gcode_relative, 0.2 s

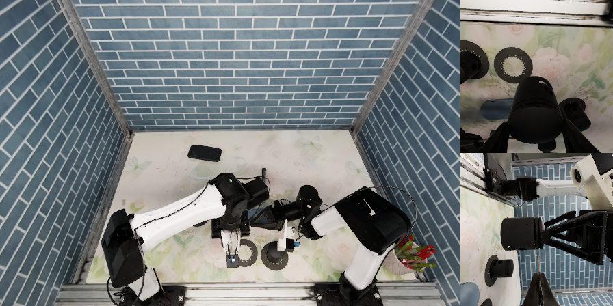R 186 -17 156, -29 96 0, 1 1 100, 2. L 145 62 174, -1 2 -100, -5 100 2, 56. Camera -130 62 889, 64 0 -77, -1 -100 0

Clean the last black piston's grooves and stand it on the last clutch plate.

T1 G91 G1 X0.4 Y0.3 Z-0.1 A0.0 B0.0 C0.0 S0.0
T2 G91 G1 X0.0 Y0.0 Z0.0 A0.0 B0.0 C0.0 S15.0
